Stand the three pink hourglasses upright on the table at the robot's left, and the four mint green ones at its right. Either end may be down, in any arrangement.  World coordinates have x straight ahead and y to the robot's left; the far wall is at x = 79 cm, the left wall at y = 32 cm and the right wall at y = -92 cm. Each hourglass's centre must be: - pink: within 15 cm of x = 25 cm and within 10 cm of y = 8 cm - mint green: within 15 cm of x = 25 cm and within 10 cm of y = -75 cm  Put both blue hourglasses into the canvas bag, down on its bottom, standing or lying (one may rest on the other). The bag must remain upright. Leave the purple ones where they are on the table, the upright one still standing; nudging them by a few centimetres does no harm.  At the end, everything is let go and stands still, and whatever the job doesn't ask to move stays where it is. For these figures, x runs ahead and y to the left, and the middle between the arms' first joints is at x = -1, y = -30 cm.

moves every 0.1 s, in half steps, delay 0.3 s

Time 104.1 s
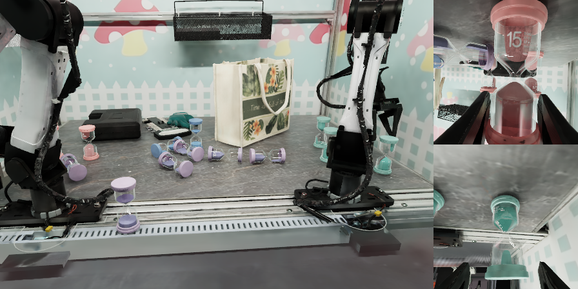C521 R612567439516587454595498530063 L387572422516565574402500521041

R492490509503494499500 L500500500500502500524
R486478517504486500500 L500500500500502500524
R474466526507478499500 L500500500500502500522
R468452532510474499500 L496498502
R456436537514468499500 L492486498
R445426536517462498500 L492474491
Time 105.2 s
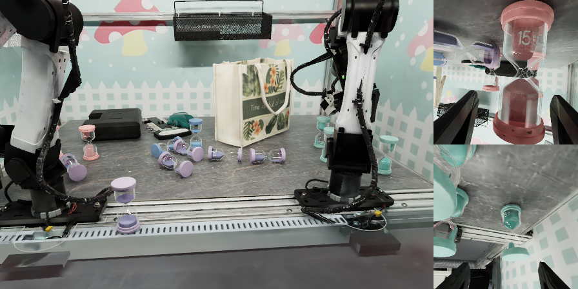C521 R600558447528589465583495555063 L388570420517565574402503521064

R431460512516464504500 L494446474
R442466509513472505500 L492450477
R433470508515468506500 L499466486
R428474505514466508500 L506482497
R437478506512472507500 L503488499
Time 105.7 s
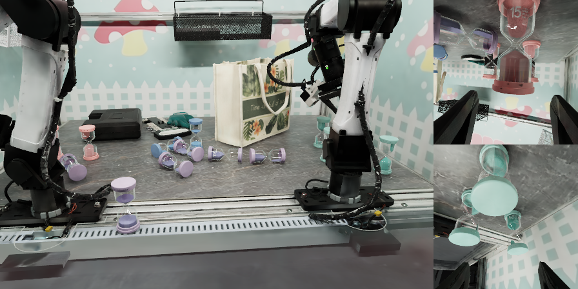C521 R587552450536591478567491574063 L385562415515565574402501519064

R427480502512470507500 L497490501
R425482503511470509500 L494490499
R431482504511474509500 L493490501
R423482507511472509495 L493492501
R420480512511474509495 L493494501
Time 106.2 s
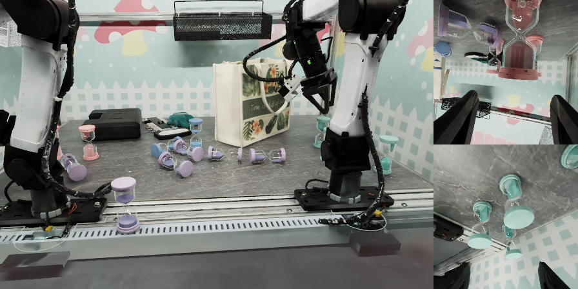C521 R574550451538592490549489587063 L386561415518565574402502522064

R417480517511474509500 L496496500
R410484520509474508500
R411490523506476506500
R407492523506476506500
R432492519505484507500
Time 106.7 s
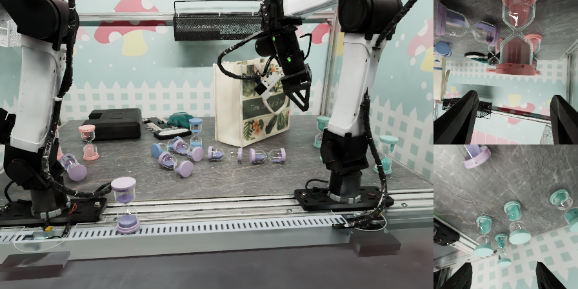C521 R558548453538593502528486595059 L385560415517565574402501522064

R432492519505484507500
R425492519505482507500
R408492524505476507500
R426494518504480505500
R427494516504482505500
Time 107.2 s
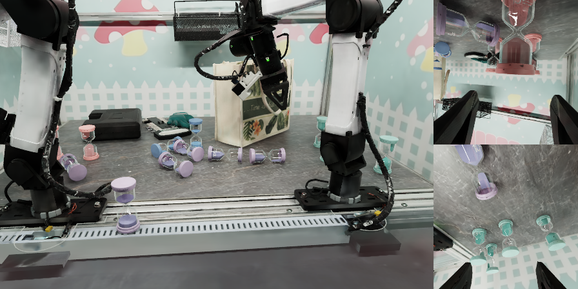C521 R545548456537593508513486598059 L385560415517565574402501522064

R422494516504480505500
R409494518506474506500
R429496512504478505500
R431498512504478505500
R422498516506476506500
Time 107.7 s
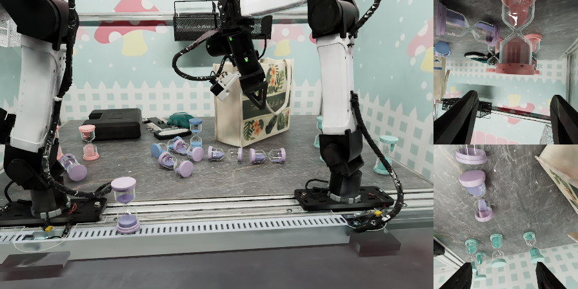C521 R528549458534593515497485599059 L385560415517565574402501522064

R405500517506472506500
R422502511506476506500
R425504510505476507500
R422504511505476507500
R404504515507472508500
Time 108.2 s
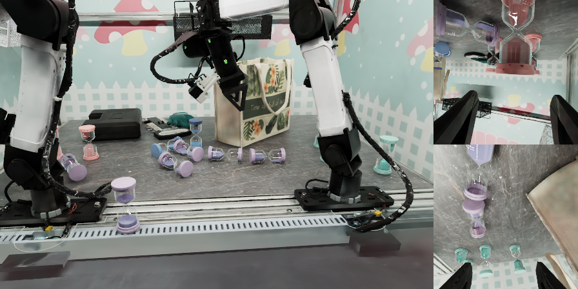C521 R513550459531593521481484597059 L385560415517565574402501522064

R418506511507476508500
R420510507507474508500
R417510508507474508500
R401512513508470509500
R416510510507474508500
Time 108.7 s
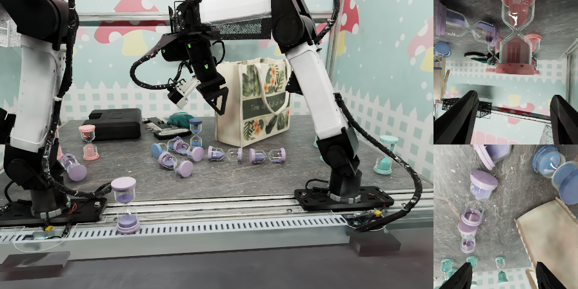C521 R501553458527593526467484593059 L385560415517565574402501522064

R418516506505474507500
R420518507507474508500
R403522509507470511500
R420518507506474510500
R418522506506474510500
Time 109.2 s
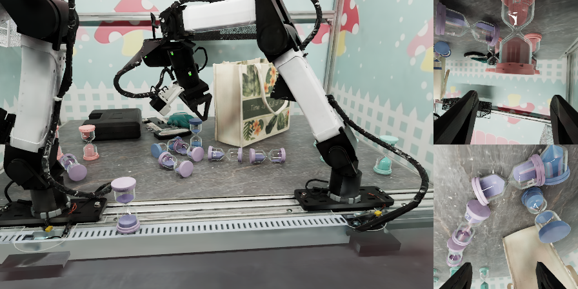C521 R487557459521593531453482587059 L385560415517565574402501522064

R414524509506474510500
R407528509506472510500
R418526506506474510500
R429524503505476507500
R437516506504480509500
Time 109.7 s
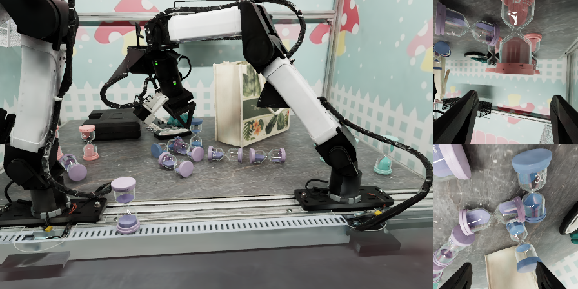C521 R473563459514592535441479578059 L385560415517565574402501522064

R438512508506482510500
R446512506506484510500
R453512506504486509500
R456508505504488509500
R457506508504488509500
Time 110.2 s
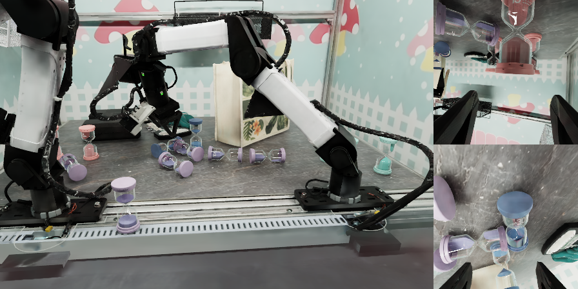C521 R464569458510592537432479570059 L385560415517565574402501522064

R458504506504490509500
R459504504504490509500
R460504502504490509500
R467502502502492508500
R472500505502494508500
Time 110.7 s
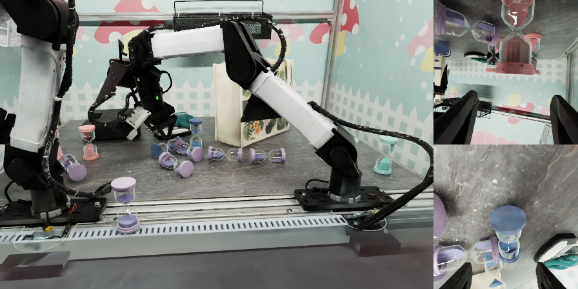C521 R461571458507592538429478567059 L385560415517565574402501522064

R476498505502496508500
R476496505502496508500
R477496503502496508500
R479496504502498508500
R482498504502498508500
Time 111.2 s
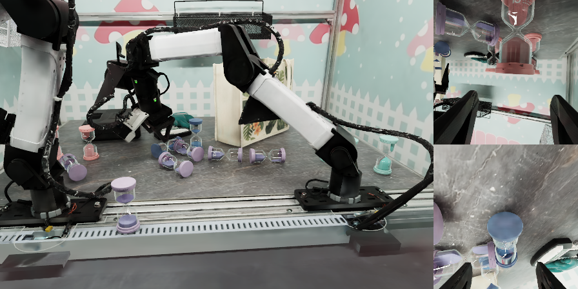C521 R459572458506592539427478565059 L385560415517565574402501522064

R486498501
R491500500
R497502498
hold
hold
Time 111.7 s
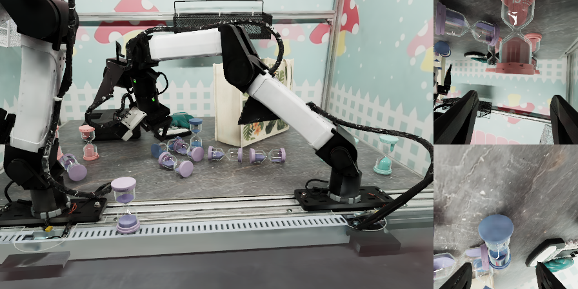C521 R456571459502592540427474563059 L385560415517565574402501522064

hold
R504502498
R504502498
R504502498
hold
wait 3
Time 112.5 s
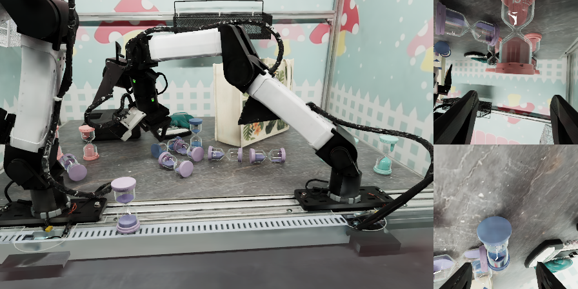C521 R456572459502592540427474563059 L385560415517565574402501522064

R500496500
R499514497504498498500
R498530495506498497500
R498526495506498497500
R495518504507498499500
R491508516509500505500
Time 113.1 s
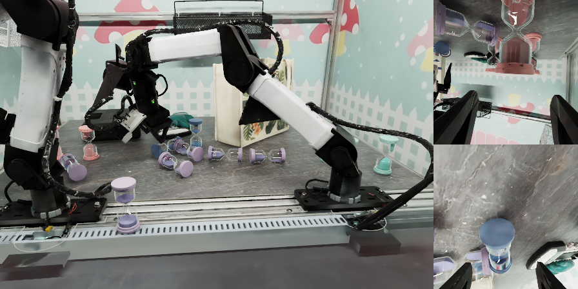C521 R457575458504592539426477563059 L385560415517565574402501522064

R495510520507500504500
R499512518506500501500
R496504519507500504500
R497506517505500503500
R500504516
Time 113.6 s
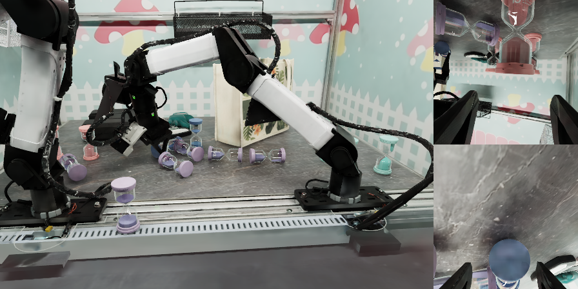C521 R457581456505592539425477562059 L385560415517565574402501522064

R498500515505502503500
R500504516
R504510518
R505504516
R502498517
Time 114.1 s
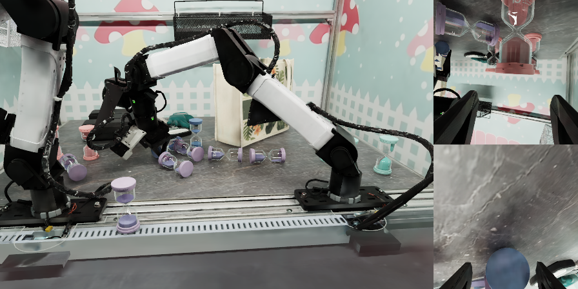C521 R456584457503592540425476561059 L385560415517565574402501522064

R503496515
R503494515
R504494514
R504494514
R505494512
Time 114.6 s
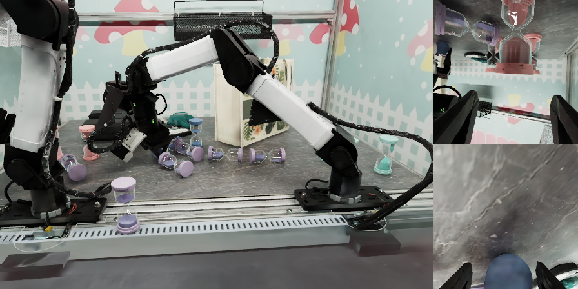C521 R456585457503592540425475561059 L385560415517565574402501522064

R502494508
R500496504
R499496502
hold
hold
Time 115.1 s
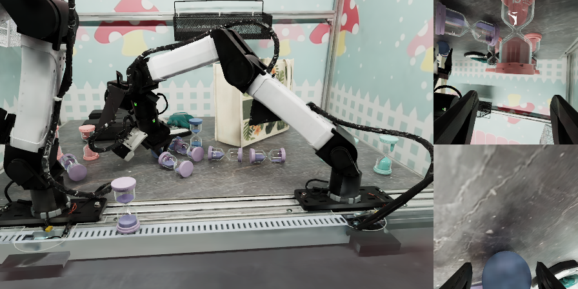C521 R456585459504591541425475562059 L385560415517565574402501522064

hold
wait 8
R498498499500500500460
R498498499500500500460
R497498501500500500460
R500498500500500500460
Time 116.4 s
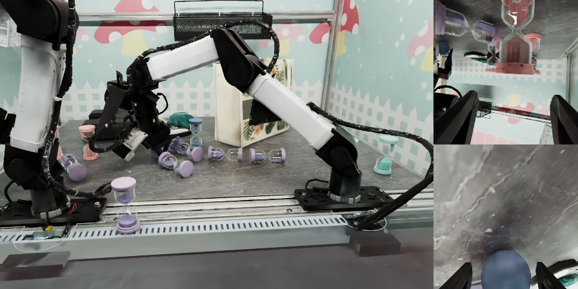C521 R456585459504591542425475561042 L385560415517565574402501522064

R500500500500500500460
hold
R503504499
R503504499
R503504499
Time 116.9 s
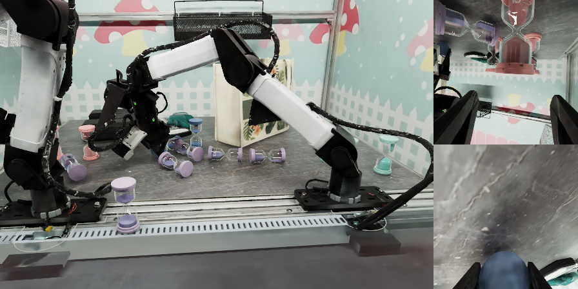C521 R456584459503591542425474561042 L385560415517565574402501522064

hold
R503504499
R503504499
hold
R503502499
R504504498
R503502499
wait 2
R498480499
R498460499
R497430501
R495408502
R486394488503504511490
R481394473504508514490
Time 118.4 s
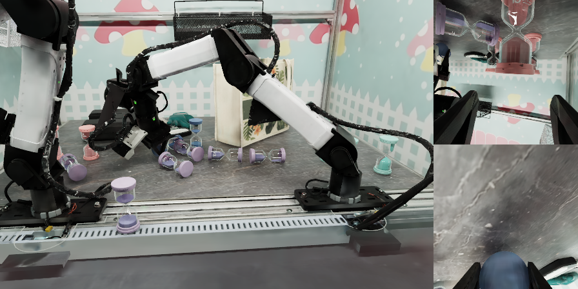C521 R456581459503591542425474561042 L385560415517565574402501522064

R492404474503520520490
R498406476503530527490
R514420492503538527490
R526414508503544531490
R527390522507548541490
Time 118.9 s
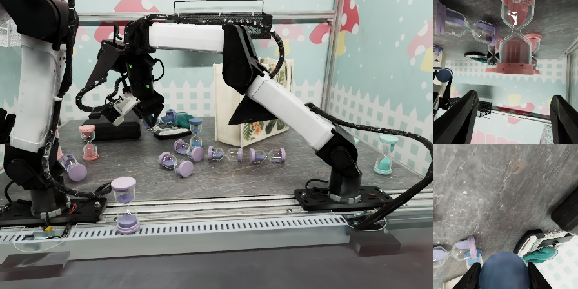C521 R451559457493589545433463564042 L385560415517565574402501522064

R530376528509550544490
R537372540510552547490
R542376544510552547490
R547384543508552546490
R548392541508552543490
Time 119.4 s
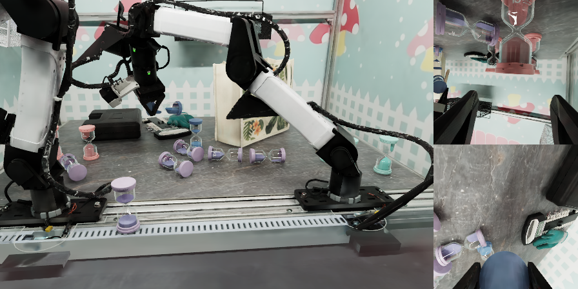C521 R455548459491588547456454577042 L385560415517565574402501522064

R549400539508550543490
R548404541508550543490
R552400541509550544490
R551396543512550548490
R554396542512550548490
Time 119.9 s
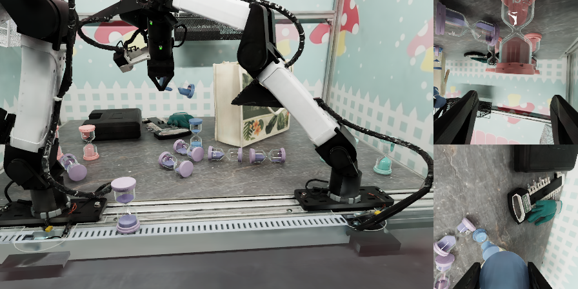C521 R464534466488585552490447584042 L385560415517565574402501522064

R555398541512550548490
R553400544514550549490
R553404544514550549490
R556402543515550550490
R557400542516550553490
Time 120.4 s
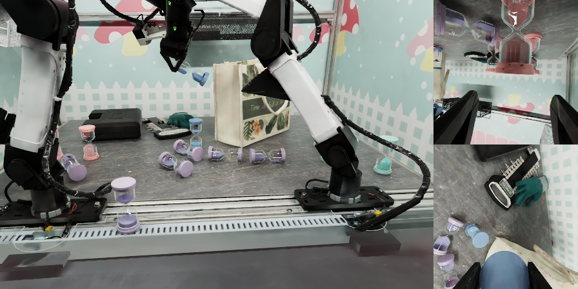C521 R474522474486580558524446581042 L385560415517565574402501522064

R560398541516550553490
R560402541516550553490
R561408542517550551490
R562412540517550551490
R566410538519550552490
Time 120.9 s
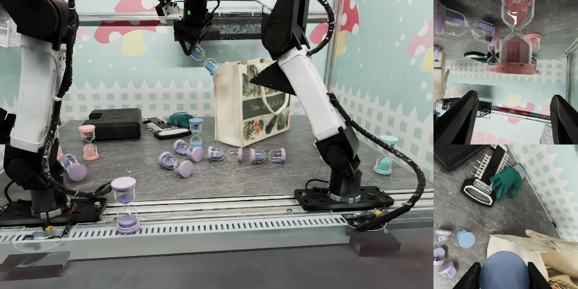C521 R485511481487575565556452567042 L385560415517565574402501522064

R568410539519550552490
R567416540520550550490
R566422542520550550490
R569426541520550550490
R570422540521550551490
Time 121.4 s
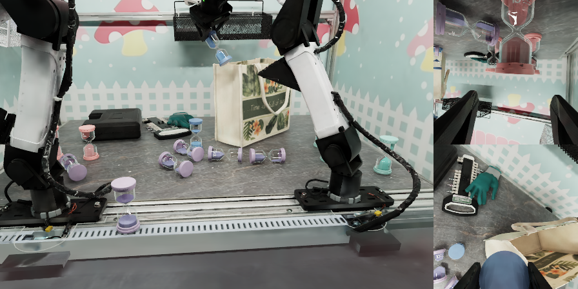C521 R497503488491571570579463548042 L385560415517565574402501522064

R573426542521550551490
R573432542521550551490
R572438543521550551490
R572442543521550551490
R570448542521550549490
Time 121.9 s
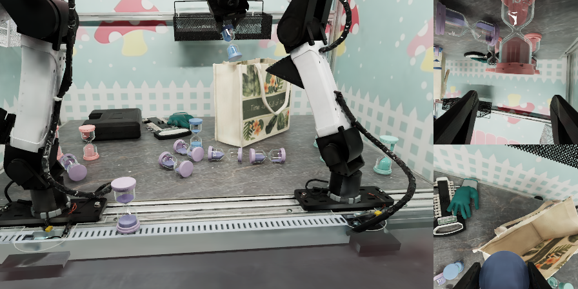C521 R511499497499568574596481519042 L385560415517565574402501522064

R570454542521550549490
R569456541521548549490
R569460544521548549490
R564464541522544547490
R553466537521540544490
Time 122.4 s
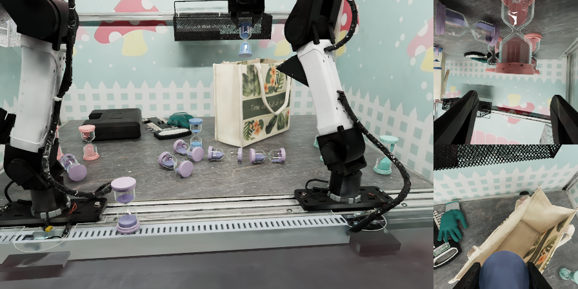C521 R525497504508566575600498491042 L385560415517565574402501522064

R539470533519532539490
R519466523519522531490
R514468524519518527490
R511474525517516523490
R513478526515516522490
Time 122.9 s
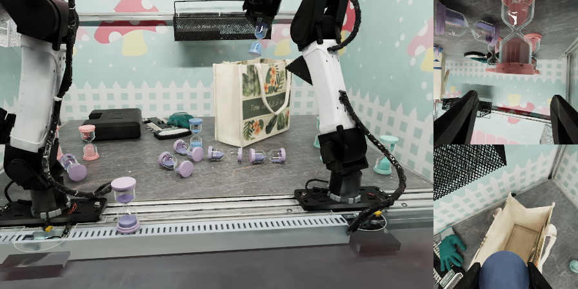C521 R539496509516565574592518465042 L385560415517565574402501522064

R515478527516516521490
R510484527514514520490
R508488526512512519490
R508488527511512518490
R508488527512510516490
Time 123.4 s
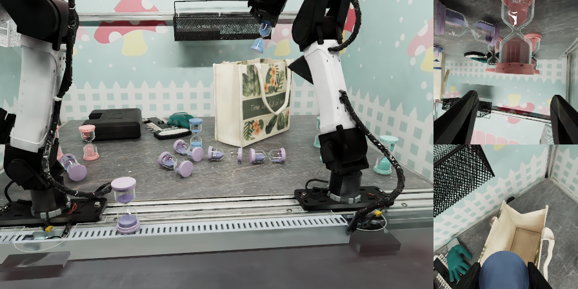C521 R543495511518564574587525458042 L385560415517565574402501522064

R502488524511508513490
R498492515508506509490
R497484514510504510490
R495484513511504509490
R495484513511502509490
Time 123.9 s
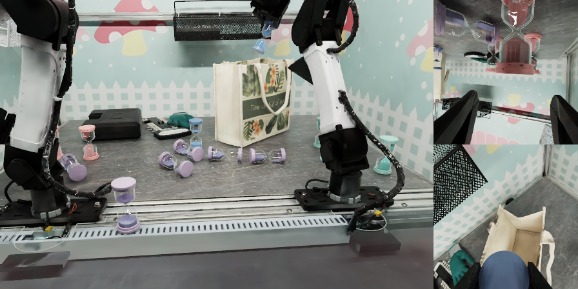C521 R545496513519565574584529454042 L385560415517565574402501522064

R495484513511502509490
R496480511511502509490
R499474506512502507490
R501478503509502505490
R502484501505500503490
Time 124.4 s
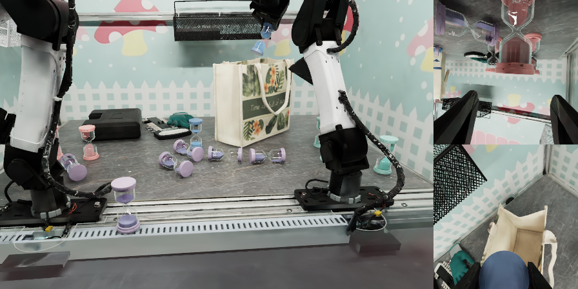C521 R544497514518565574583530453042 L385560415517565574402501522064

R504488498
hold
R500506500
R498506499
R498506499
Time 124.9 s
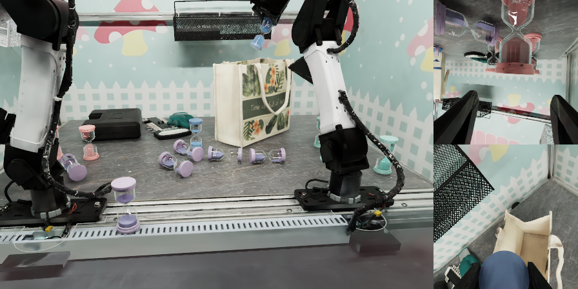C521 R545493515517561577582535454042 L385560415517565574402501522064

R497516501
R499520502495500497490
R498518503
R499506502
R499480497506500501490
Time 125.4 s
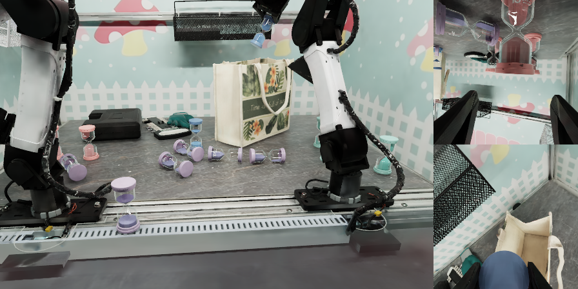C521 R545493514517562577582535454042 L385560415517565574402501522064

R499478497508500502490
R501482498506500501490
R503496499
R504498498
R502498497
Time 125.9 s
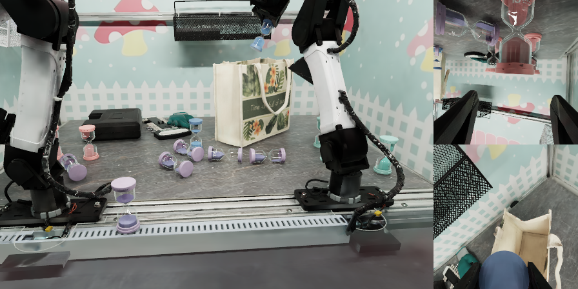C521 R544494515517562576582535454042 L385560415517565574402501522064

R497524505496502500490
R492546514491502500490
R488566521487504499490
R485576526486506501490
R485582526486506501490
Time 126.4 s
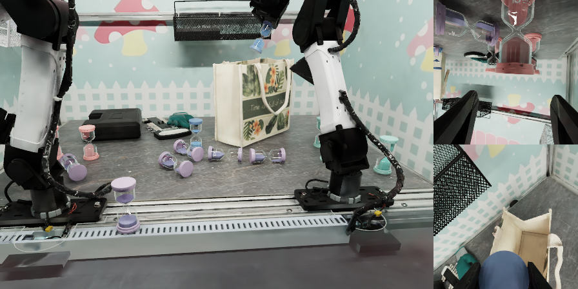C521 R544498515518564574582532453042 L385560415517565574402501522064

R483594530484506500490
R481602529484504500490
R480598530486504501490
R479600529486504501490
R477596528486504504490
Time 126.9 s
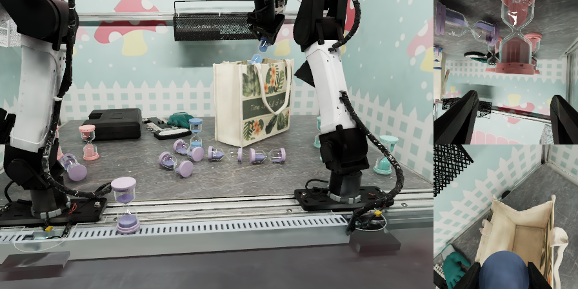C521 R543511518521571568581527448042 L385560415517565574402501522064

R478600527486502504490
R480608523483502502490
R482606520483502502490
R484598516486502501490
R488596514486502501490
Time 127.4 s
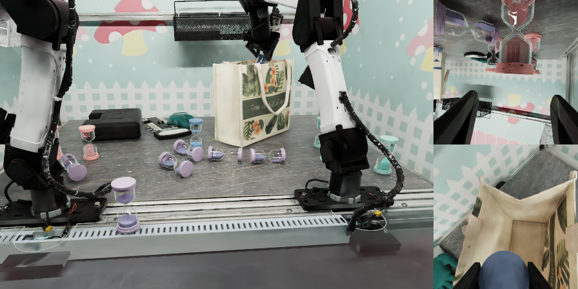C521 R542525521522575563580523444042 L385560415517565574402501522064

R490594510486502501490
R491594511485502503490
R492598509485502503490
R496602507485502503490
R495604504483500502490
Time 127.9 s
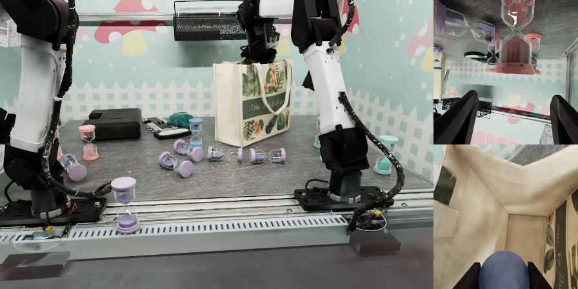C521 R541537523522578559579520443042 L385560415517565574402501522064

R495582504487500502490
R499574506487502502490
R502570505487502502490
R504572505487502502490
R504572500487502499490
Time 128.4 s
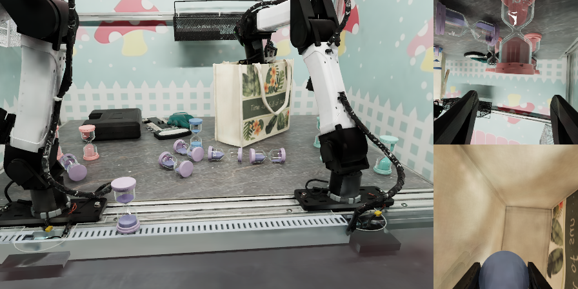C521 R539548523521581555580519442042 L385560415517565574402501522064

R505570498487502499490
R503564499487502499490
R503562499488502500490
R504562500487502499490
R506564497487502499490
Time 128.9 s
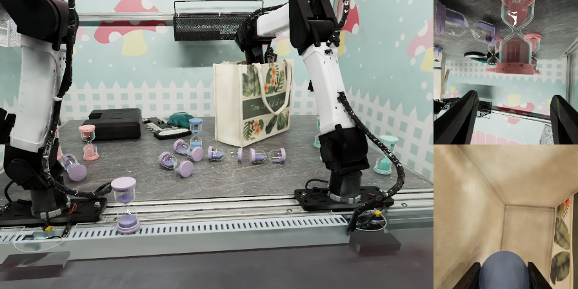C521 R540553524520581554579519442042 L385560415517565574402501522064

R506564497487502499490
R505558496487502499490
R505552496487502499490
R502546497488502500490
R503544495488502500490
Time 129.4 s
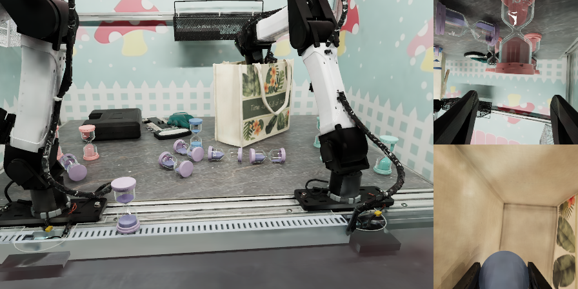C521 R540557524520582554579519442042 L385560415517565574402501522064

R505544496488502500490
R506544494487502499490
R506540494488502498490
R502528492491502500490
R501510494
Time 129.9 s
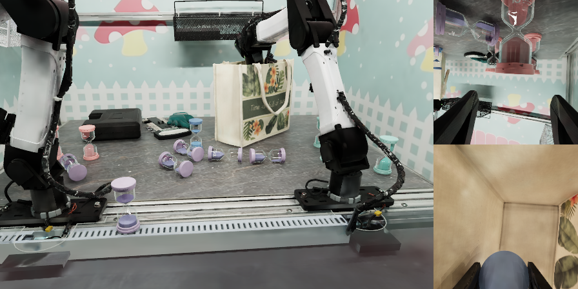C521 R540559524520583552579518441042 L385560415517565574402501522064

R500496496
R500496496
R502496497
R501494498
R500494500
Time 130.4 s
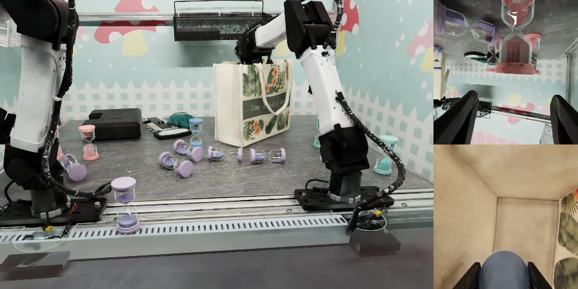C521 R541563524521585549578516440042 L385560415517565574402501522064

R500494500
R500494500
R500494500
R500494500
R500494500
R500494500
R500494500
R500494500
R500494500
R500494500
R500494500
R500494500501500498514
R500494500501500498509
R500494500501500498508
R500494500
R502496501
R502496501
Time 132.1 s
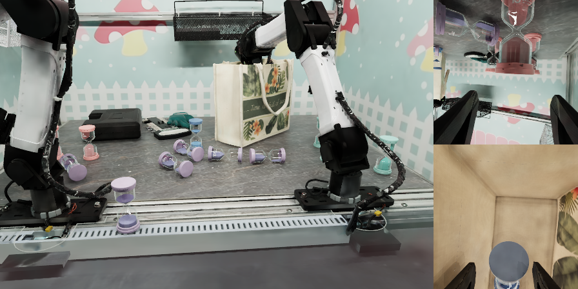C521 R541563523521585548578515440051 L385560415517565574402501522064

hold
hold
hold
R501476498
R498454496504500498500
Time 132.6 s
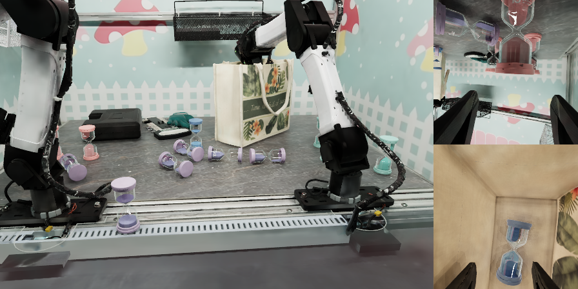C521 R541563523521585548578515440051 L385560415517565574402501522064

R496432495506502497500
R498424496509502496500
R494424494509502496500
R495428493506500497500
R495432493506500497500
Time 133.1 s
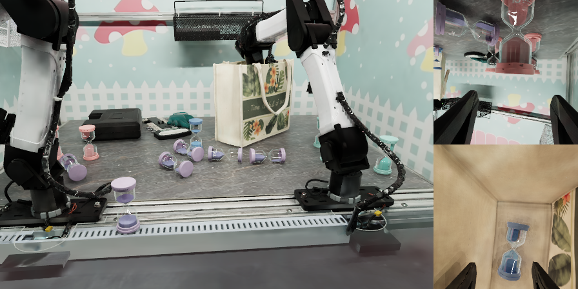C521 R541555524523583551578516439051 L385560415517565574402501522064

R497434494506500497500
R498434492506500497500
R498432492507498499500
R500428488507496499500
R503426486507496499500
